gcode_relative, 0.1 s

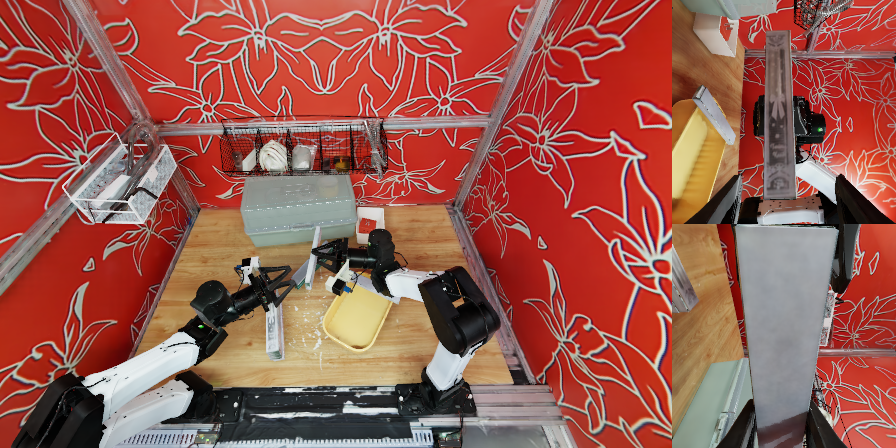R 320 -4 227, 14 99 -1, 3 0 100, 33. L 245 67 237, 52 -86 -1, 1 -1 100, 65. Camera -134 -63 859, 67 0 -74, -3 -100 -3

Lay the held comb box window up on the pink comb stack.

T1 G91 G1 X-0.5 Y0.0 Z0.0 A0.2 B-0.1 C0.1 S25.6
T2 G91 G1 X10.0 Y-3.4 Z-0.4 A0.0 B0.1 C0.3 S66.1
